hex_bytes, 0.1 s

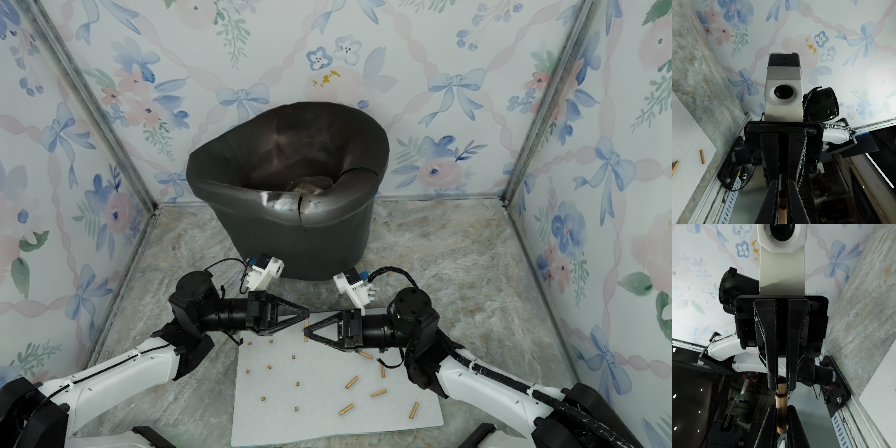R -70 629 297, -100 1 1, 1 95 30, 6. L -89 619 329, 100 0 0, 0 -96 -29, 6. Camera 876, -3 75 66, 100 4 0

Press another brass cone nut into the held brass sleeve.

87D7EB7EF7F48857DAFFF7687F88117DE7527C5FBF
